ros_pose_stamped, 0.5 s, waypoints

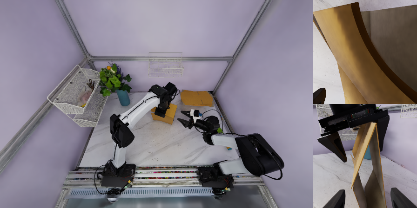R 304 -87 207, 42 90 4, 90 -43 9, 56. L 344 30 219, 31 -12 -94, 88 -35 33, 88. Camera -81 70 798, 63 2 -78, 4 -100 1
right_pose: {position: {x: 0.3040, y: -0.0869, z: 0.2070}, orientation: {x: -0.568, y: -0.400, z: -0.625, w: 0.357}}
right_gripper: {position: 0.0557}
left_pose: {position: {x: 0.3443, y: 0.0305, z: 0.2193}, orientation: {x: 0.815, y: 0.554, z: 0.098, w: 0.138}}
left_gripper: {position: 0.0880}

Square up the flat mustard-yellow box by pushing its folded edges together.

right_pose: {position: {x: 0.2815, y: -0.0759, z: 0.1561}, orientation: {x: -0.533, y: -0.477, z: -0.633, w: 0.296}}
right_gripper: {position: 0.0514}
left_pose: {position: {x: 0.3373, y: 0.0373, z: 0.2064}, orientation: {x: 0.818, y: 0.556, z: 0.083, w: 0.121}}
